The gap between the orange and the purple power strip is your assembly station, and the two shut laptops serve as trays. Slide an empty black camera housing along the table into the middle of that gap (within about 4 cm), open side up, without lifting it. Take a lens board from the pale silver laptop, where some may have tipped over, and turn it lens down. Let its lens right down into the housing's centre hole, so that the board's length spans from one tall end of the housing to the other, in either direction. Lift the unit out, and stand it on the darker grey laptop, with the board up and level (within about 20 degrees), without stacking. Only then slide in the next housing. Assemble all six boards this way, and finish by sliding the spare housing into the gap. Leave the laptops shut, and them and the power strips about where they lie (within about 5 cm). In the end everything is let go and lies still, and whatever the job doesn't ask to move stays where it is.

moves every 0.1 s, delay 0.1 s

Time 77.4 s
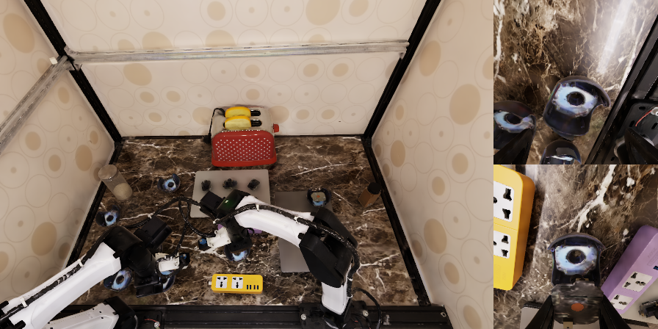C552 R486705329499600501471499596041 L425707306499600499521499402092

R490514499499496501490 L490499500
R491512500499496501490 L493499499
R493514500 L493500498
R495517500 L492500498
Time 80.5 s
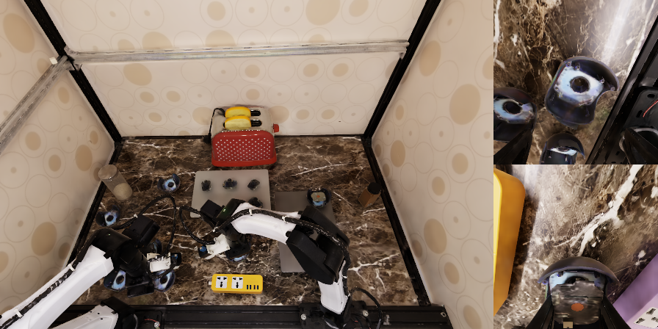C552 R484716328497600500467499594041 L419707306500600499521499402092

R501505500
R502504500
R502503500
R502503500
R502503500
R502503500
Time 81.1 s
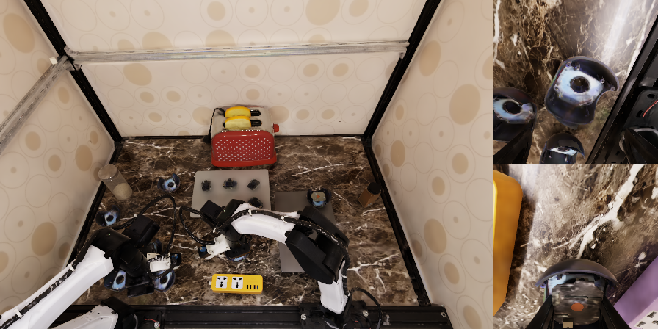C552 R484717328497600500467499594041 L419707306500600499521499402092

R502502500
hold
hold
hold
R501500500500501500540
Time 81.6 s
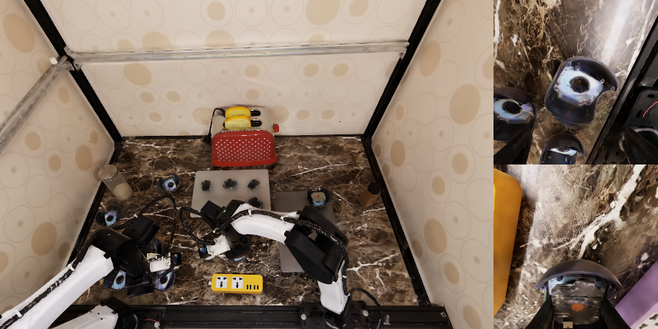C552 R484717328497600500467499594041 L419707306500600499521499402092

R501499500500501500540
R500499500500500500535
R499498500500500500511
R499498500500500500506
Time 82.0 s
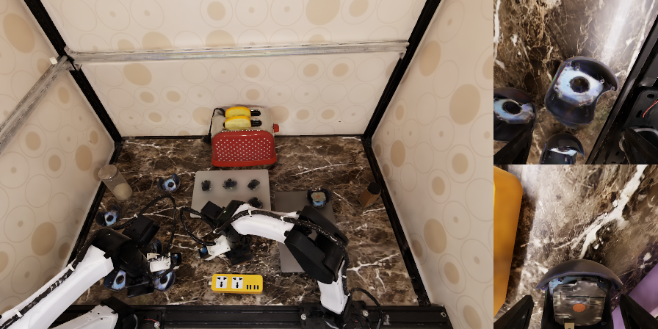C552 R485718328498600500467500594087 L419707306500600499521499402092

R500498500
R500501501500503499500
R499505501500505498500
R499505501500505498500
R499506502501504499500
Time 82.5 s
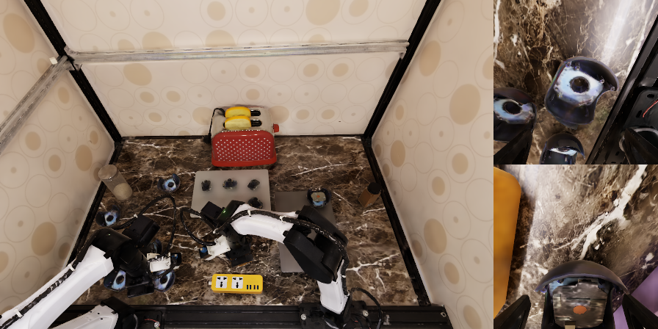C552 R485719328499600499468501595090 L419707306500600499521499402092

R498505503
R497506503
R498509502
R500509501
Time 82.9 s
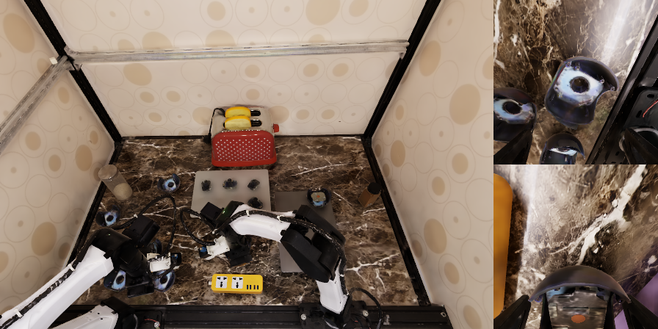C552 R484720328499600499470500595090 L419707306500600499521499402092

R500507501
R500504501
R500503501
R500502501
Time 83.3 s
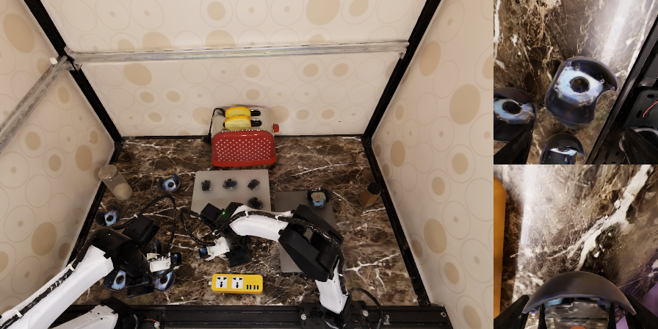C552 R484721328499600499470500595090 L419707306500600499521499402092

R501502500
R501502500
R501502500
hold
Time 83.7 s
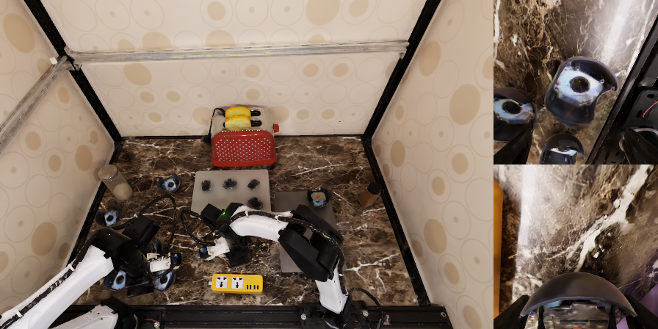C552 R484722328499600499471500596090 L419707306500600499521499402092

hold
hold
hold
hold
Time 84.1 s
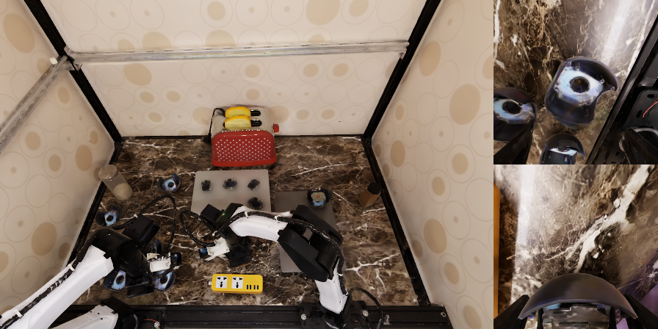C552 R484722328499600500471500596090 L419707306500600499521499402092

R500500500500500500491 L501500500500502500494
R500500500500500500491 L502500500500505500494
R500500500499500500482 L504501500500511500500
R500500500499500500482 L507502501500516500500
R500500500499500500482 L509503501500522500500
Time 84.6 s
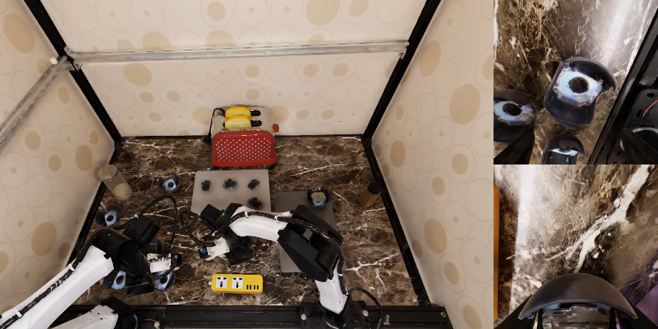C552 R484722328499600500471500596074 L419707306500600499517499401087

R500500500500500500482 L510504501499525500500
R500495500500500500491 L511504502499526500500
R500489500500500500491 L511505502500527500500
R504476501500501500491 L510510502500524500500
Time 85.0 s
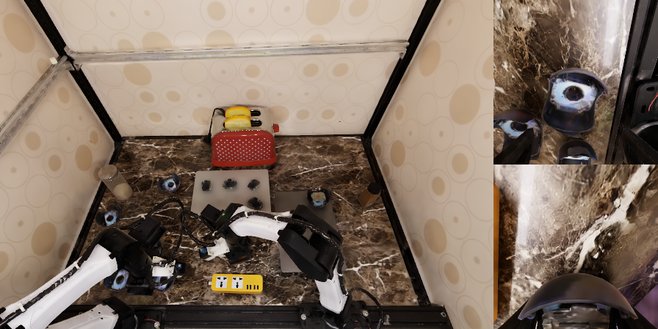C552 R484722328499600500471500596072 L422708306499600498494498400087

R507464502500502500490 L509514502500521500500
R518461508500504501490 L506522502500515500500
R529460512501505502490 L504525503500511500500
R530467511501505502490 L504521504501507499500
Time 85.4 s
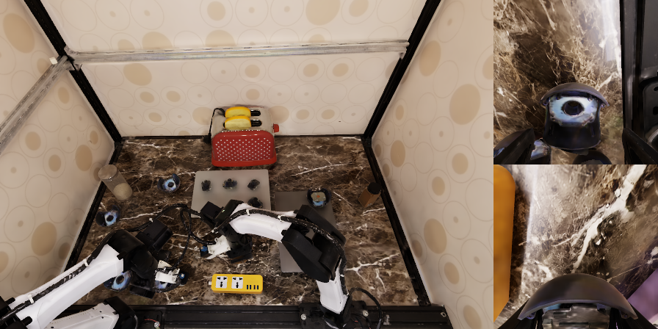C552 R486718328502600499472502596072 L424712306499600498477498403087

R535478510501504502490 L504517505502504499500
R540489507500502501490 L504514505502503499500
R545494508500502500490 L503515504
R532492509 L503511503
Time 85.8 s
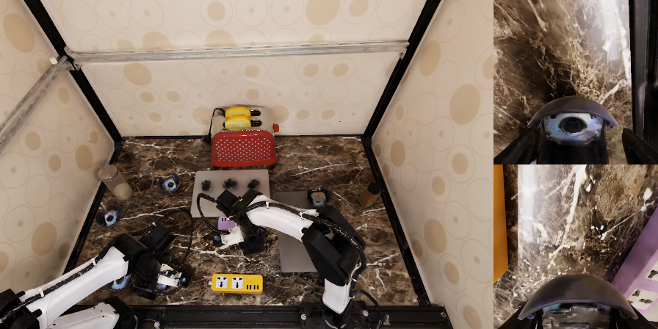C552 R496713332501600499479501598072 L424718306499600498473498404087

R529490511502500503490 L502509503
R532491512503500503490 L502506503
R540492512503501503490 L501507501
R530491511503500503490 L501506501
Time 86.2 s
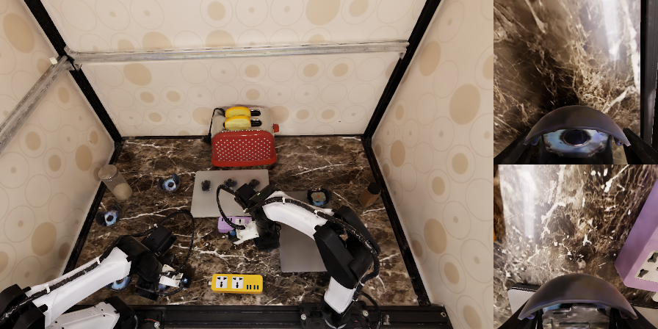C552 R510713335502600497484503599072 L425721306500600499473499404087

R528492512503499503490 L500504501
R530493513503499503490 L500503500
R539494513503501502490
R530493511503500502490 L499502499
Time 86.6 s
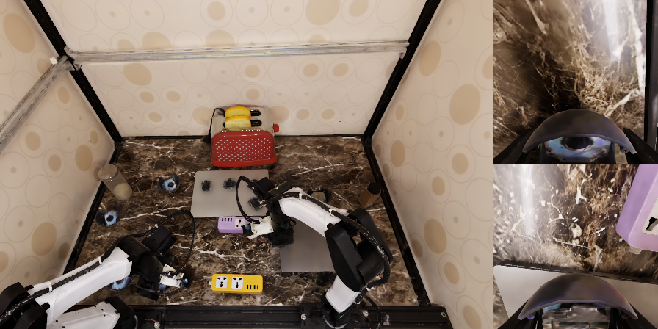C552 R522713339502600497488504599072 L425722307500600499472499404087

R528492511504499502490
R531493512504499502490
R540494513503500502490
R531493511503500502490
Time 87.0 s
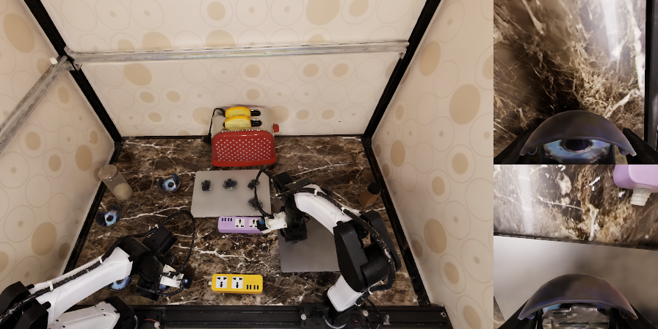C552 R533713342501600497493503600072 L425722306500600499472499404087

R529494510503498502490
R531494511504498501490
R539494513504500501490
R530494510503500501490
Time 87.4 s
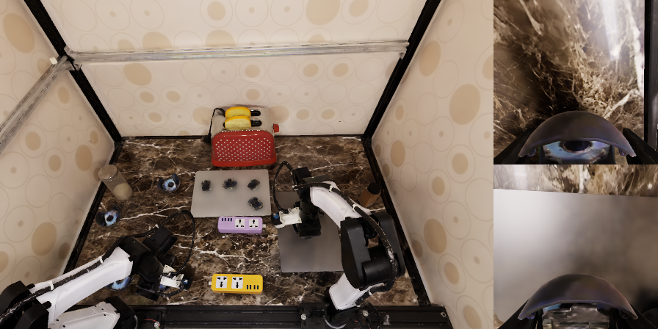C552 R544714345501600497496503600072 L425723306500600499471498404087

R526496509503498501490
R522498509503498501490
R523500510503498501490
R521501510
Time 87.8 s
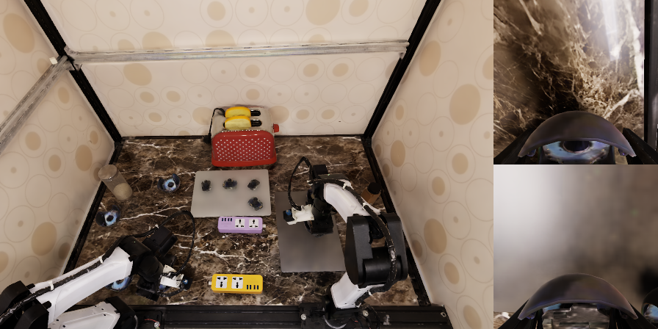C552 R553714348500600498499502600072 L425723306500600498471498404087

R513499508502498501490
R508501507
R506502507
R506504507
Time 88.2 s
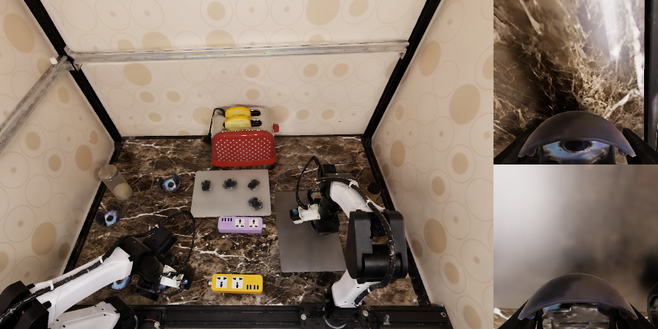C552 R558715349500600498499502600072 L425723306500600499471498404087

R506504505
R505504503
R503505501
R502507501
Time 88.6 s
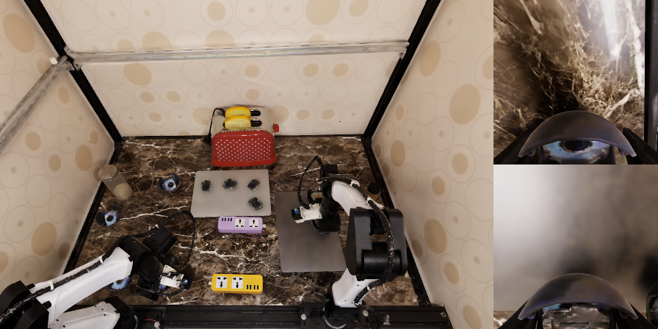C552 R559717350500600499499501600072 L425723306499600499471499404087

R501506501
R501503501
hold
hold
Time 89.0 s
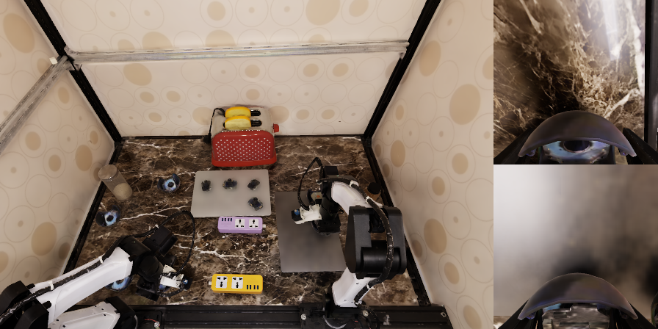C552 R559719350500600499498501600072 L425723306499600499471499404087

hold
R501500500501500501516 L500500500500500500495
R501499500501500501516 L500500500500500500495
R501492500501500500512 L500500500500500500491
R500484500 L500500500500500500491
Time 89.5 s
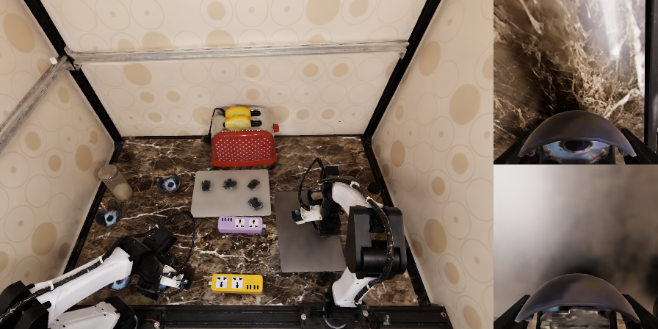C552 R560719350500600499498501600086 L425723306499600499471499404083

R497471501501501502500 L500500500500500500491
R495459502502502505500 L500499500500500500491
R490454503505505510500 L503499501500500500491
R486457500505507515500 L505499503500500500491
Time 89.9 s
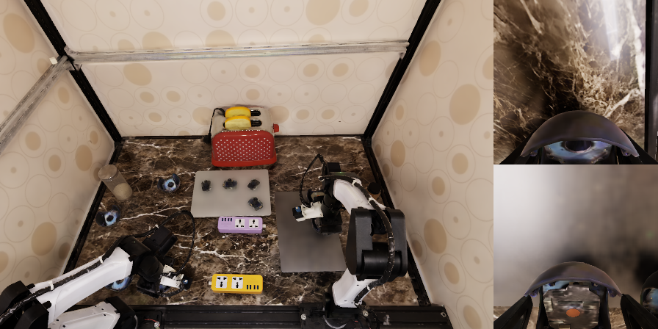C552 R559713352498600501499499600086 L425723306499600499471499404072

R480465496504509519500 L511499506500500500495
R477471497504510522500 L517499510500499499495
R474472499506511524500 L527499517500499498495
R473471502507511525500 L538499525501498495506
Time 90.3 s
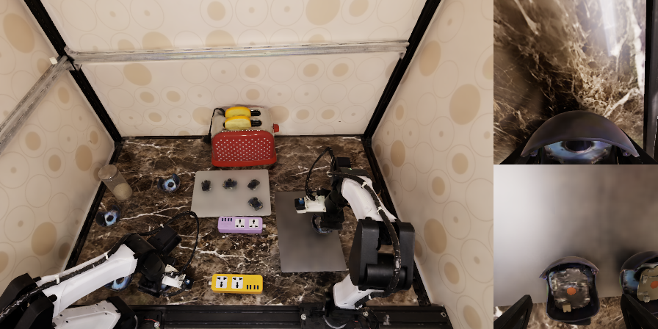C552 R556705352482598507507495600086 L425722307494600496470495405071

R473473502507511525500 L549499534503498492500
R474476501506510524500 L559500543506498488500
R478480500505509520500 L562500546509498484500
R483484501504506514500 L558500544512498481500
